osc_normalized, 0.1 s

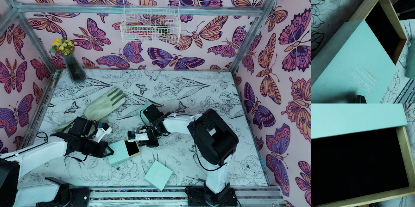R 233 -2 20, -15 56 -82, 97 23 -2, 9. L 179 129 49, 2 -67 -74, -32 -71 63, 0. Camera -93 -48 851, 56 -3 -83, -1 -100 3

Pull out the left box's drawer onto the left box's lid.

[0.009, -0.026, 0.001, 0.000, 0.000, 0.000, 0.87, 0.001, 0.000, 0.003, 0.000, 0.000, 0.000, 1.00]
